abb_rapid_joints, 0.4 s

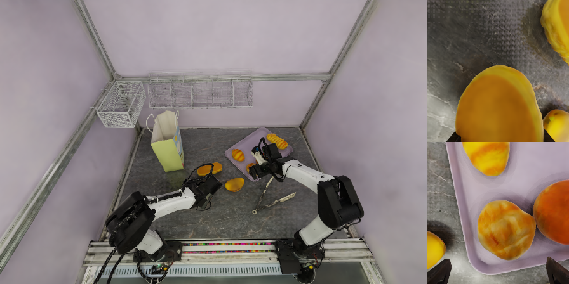R joints 17 94 58 -26 -4 -8, 366 -179 79, 42 20 -88, 44 -90 0, 94. L joints -49 85 44 -27 -17 -101, 237 100 56, 44 -8 -89, 73 -55 41, 58. Camera -114 68 900, 64 -1 -77, -2 -100 0
T_ROB_R: MoveAbsJ [17.2,94.1,57.8,-25.8,-3.7,-8.3], vmax, fine, tool0;
T_ROB_R: g_MoveTo 94.2;
T_ROB_L: MoveAbsJ [-49.5,85.1,44.0,-26.5,-17.4,-101.5], vmax, fine, tool0;
T_ROB_L: g_MoveTo 58.3;

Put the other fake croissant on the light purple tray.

T_ROB_R: MoveAbsJ [16.3,81.8,48.1,-17.3,-11.6,-17.8], vmax, fine, tool0;
T_ROB_R: g_MoveTo 97.0;
T_ROB_L: MoveAbsJ [-45.1,75.8,51.8,-36.5,-3.7,-97.1], vmax, fine, tool0;
T_ROB_L: g_MoveTo 28.1;
